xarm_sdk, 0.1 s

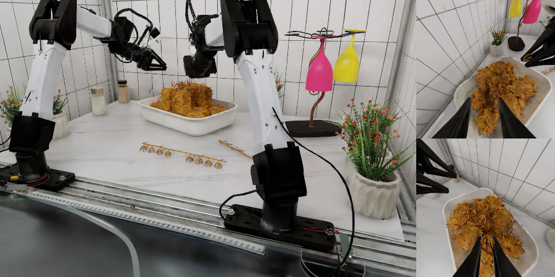R 499 64 189, 67 50 -56, 60 -80 0, 17. L 543 211 209, 50 -74 -45, -86 -50 -12, 42. Camera -503 -342 385, 87 31 -37, 34 -94 -1
right.set_servo_cartesian([499.0, 64.3, 189.3, 180.0, -56.2, 36.7])
right.set_gripper_position(156)
left.set_servo_cartesian([542.7, 210.9, 208.5, -164.9, -62.2, -72.9])
left.set_gripper_position(381)

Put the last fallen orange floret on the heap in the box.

right.set_servo_cartesian([518.5, 80.0, 195.8, 179.9, -60.1, 36.8])
right.set_gripper_position(0)
left.set_gripper_position(385)
